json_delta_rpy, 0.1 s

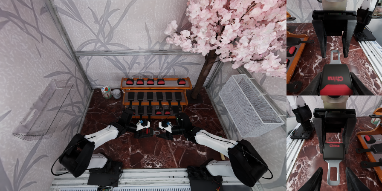R 197 -17 142, 0 91 -41, 100 0 0, 46. L 196 43 139, -2 -91 -41, -100 2 2, 51. Camera -125 51 905, 63 5 -77, 6 -100 -1

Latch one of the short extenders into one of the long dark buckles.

{"right": {"position": {"x": -0.4, "y": -2.3, "z": 0.3}, "rotation": {"roll": 0.0, "pitch": 0.2, "yaw": 0.0}}, "left": {"position": {"x": -1.4, "y": 2.5, "z": -0.4}, "rotation": {"roll": -0.1, "pitch": 0.3, "yaw": -0.3}, "grip": 0.10}}
